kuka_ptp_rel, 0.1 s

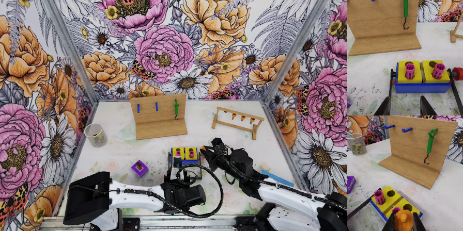R joints 38 64 20 29 -5 -1, 270 -76 170, 71 66 -25, 68 -73 0, 20. L joints -79 86 43 -18 -67 -59, 204 48 140, 94 -1 -35, -1 -100 -1, 34. Camera -134 67 880, 65 -1 -76, -1 -100 0

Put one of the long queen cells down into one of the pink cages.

R: PTP_REL {A1 0.08, A2 0.13, A3 -0.39, A4 0.55, A5 -0.27, A6 0.09}
R: GRIP(9.4)
L: GRIP(33.8)
